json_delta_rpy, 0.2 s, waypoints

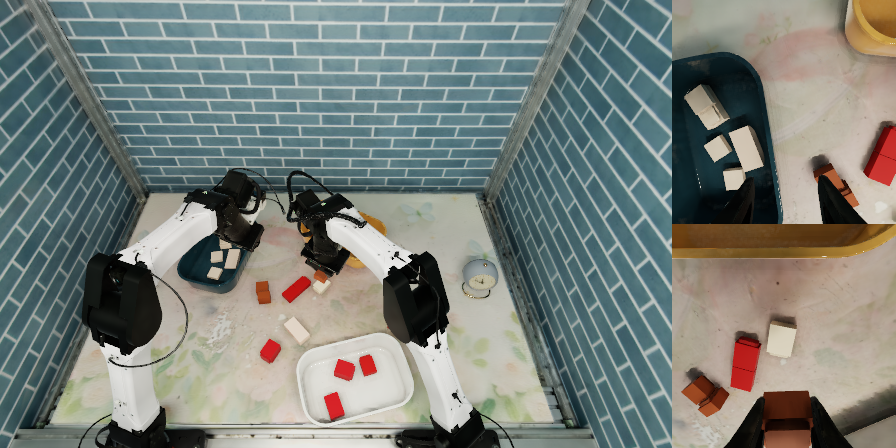R 377 -38 109, 9 6 -99, -48 -87 -9, 31. L 450 157 138, 37 -6 -93, -38 -92 -9, 47. Camera -133 -62 901, 64 -1 -77, 0 -100 1

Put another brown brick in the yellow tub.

{"right": {"position": {"x": 76.3, "y": -41.1, "z": 27.6}, "rotation": {"roll": 3.3, "pitch": -8.9, "yaw": 0.8}, "grip": 0.16}, "left": {"position": {"x": -39.3, "y": -43.6, "z": -28.2}, "rotation": {"roll": 1.5, "pitch": 11.2, "yaw": -11.3}, "grip": 0.57}}
